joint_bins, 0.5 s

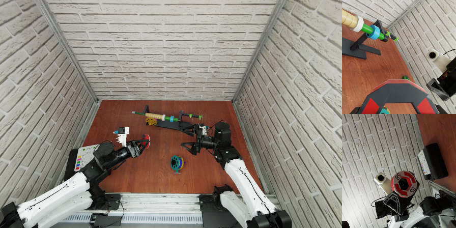R joints 10 53 37 -5 -61 85, 233 -114 273, 30 94 -18, -29 -9 -95, 93. L joints -39 45 23 14 11 -48, 224 74 247, 63 -77 -14, -43 -49 76, 66. Camera -112 -58 881, 63 0 -78, 1 -100 0

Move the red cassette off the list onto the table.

135 125 113 156 133 154 255 103 203 131 232 120 121 162
